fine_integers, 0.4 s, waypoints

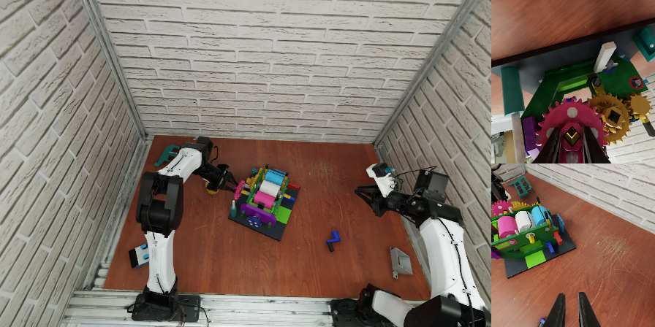R 305 -284 251, 64 54 -54, 64 -76 0, 15. L 386 118 116, -7 -74 -67, 87 -38 32, 22. Camera -111 93 905, 61 -2 -79, 2 -100 4
30511,-28356,25131,-23551,-8632,-12806,1523,38568,11783,11598,20849,11696,-6068,2179

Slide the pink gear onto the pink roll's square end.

30528,-28369,25144,-23541,-8637,-12822,1477,38256,11148,11508,21063,12055,-6332,969
